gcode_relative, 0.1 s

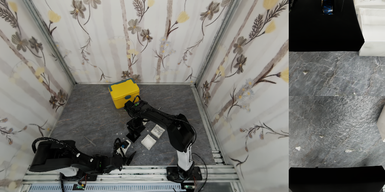R 201 -3 103, -26 22 -94, -63 -78 -1, 35. L 138 26 34, 69 -55 -47, -64 -77 -3, 91. Camera -130 -58 888, 64 -1 -77, -1 -100 1

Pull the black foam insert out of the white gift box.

T1 G91 G1 X-3.2 Y2.2 Z-10.7 A0.4 B0.1 C0.3 S24.2
T2 G91 G1 X1.8 Y7.9 Z-0.9 A0.1 B0.0 C0.2 S92.3
